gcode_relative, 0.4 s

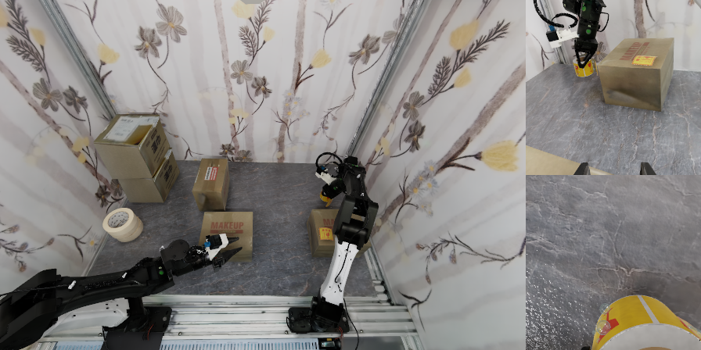R 498 -412 80, 32 23 -92, 60 -80 1, 19. L 179 -21 209, 42 -90 -12, -90 -40 -14, 30. Camera -111 -86 883, 67 -2 -75, 0 -100 3

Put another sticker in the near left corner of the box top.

T1 G91 G1 X-8.5 Y21.8 Z49.4 A0.6 B-0.3 C-0.2 S0.0
T2 G91 G1 X0.9 Y-3.6 Z-0.6 A-0.1 B0.1 C0.1 S30.7
